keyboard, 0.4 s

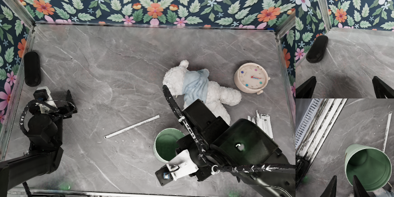R 92 556 1, -29 94 -17, -47 1 88, 28. L -345 672 230, -22 29 93, 97 6 22, 96. Camera 762, -1 95 31, 100 1 0

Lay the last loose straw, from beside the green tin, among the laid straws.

R> a8 w5 e1
